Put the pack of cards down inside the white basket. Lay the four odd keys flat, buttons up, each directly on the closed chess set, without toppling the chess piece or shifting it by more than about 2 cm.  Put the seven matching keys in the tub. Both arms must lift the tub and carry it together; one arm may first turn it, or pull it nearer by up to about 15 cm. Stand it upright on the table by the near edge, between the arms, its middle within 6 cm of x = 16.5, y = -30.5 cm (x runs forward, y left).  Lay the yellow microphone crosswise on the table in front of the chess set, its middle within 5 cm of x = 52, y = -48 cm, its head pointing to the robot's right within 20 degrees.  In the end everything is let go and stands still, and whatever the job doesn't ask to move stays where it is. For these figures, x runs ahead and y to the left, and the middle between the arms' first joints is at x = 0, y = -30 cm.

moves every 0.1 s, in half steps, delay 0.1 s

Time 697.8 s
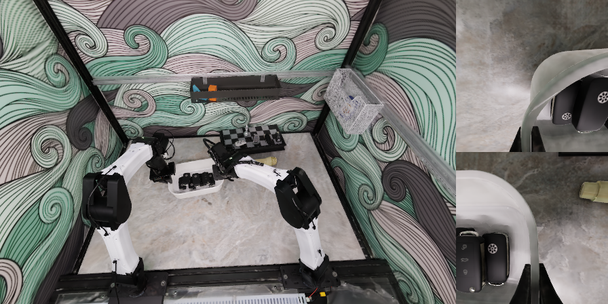C549 R490690381481586547597510522005 L433690369511599501598489517006

R544494421498508499495 L541496439500504500495
R545494419498508499495 L541496439500504500495
R543496418498508499495 L540498436498504499495
R544498414496510499495 L541500434498504499495
R542502414496508499495 L541502434496504499495
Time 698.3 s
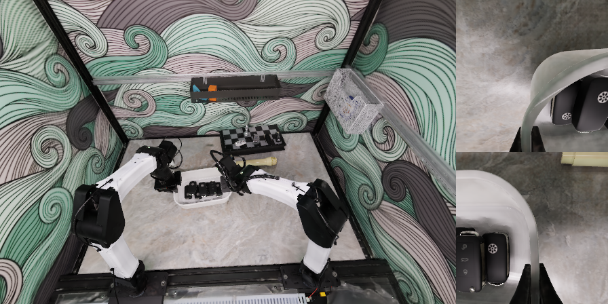C549 R500687365483585549598510517005 L442688356511599502599489512006

R542504414494508500495 L540504432496504500495
R545506412494508500495 L542508431496504500495
R546508411494508498495 L543510429494504500495
R545510408492508499495 L542512426494504500495
R545512408492508499495 L543514424493504502495
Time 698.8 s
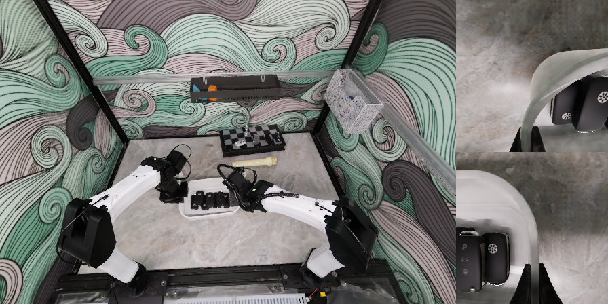C549 R508687351485584552599510513005 L450687345511599503599489508006

R543518407492508499495 L541518422491502501495
R544520405492508499495 L541520422491502501495
R543528407492508499495 L541528422491502501495
R544532410490506498495 L541532422491500501495
R538544418490504498495 L537544428491498501495
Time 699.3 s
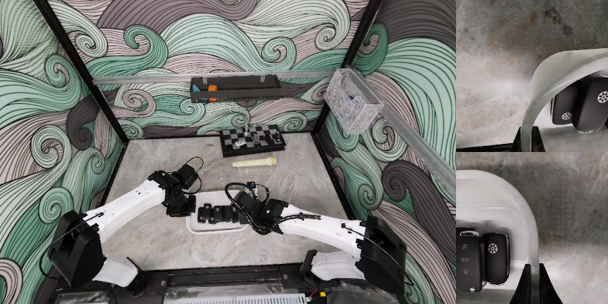C549 R517688336487584553599510509005 L459689331511599504599489504006

R533552427490504498495 L534554434491498501495
R521556446492504499495 L523558453491498501495
R513554462492504499495 L512558468491496501495
R504546478494502500495 L505548483493496502495
R500542483492502499495 L501544486493496502495
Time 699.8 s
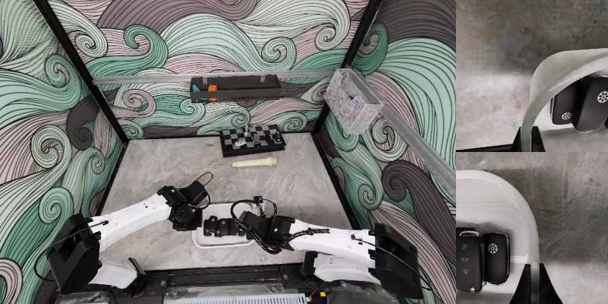C549 R522696326487584553599510508005 L464697323511599504599488503006

R500538483492502499495 L499540487490496503495
R500534483490502498495 L499538487490496503495
R500532483490502498495 L499534487490496503495
R500530483490502498495 L499532487490496505495
R501526481490502498495 L498528484488496504495
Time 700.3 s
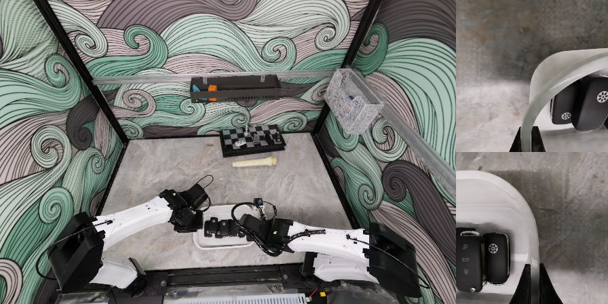C549 R522699327487583554599510508005 L464700323512599504599488502006

R501524481490502498495 L496524483488496504495
R501522481489502496495 L496522483488496504495
R501520481489502496495 L496522483488496504495
R501520481489502496495 L496522483488496504495
R500516483490502498495 L498518484490496503495
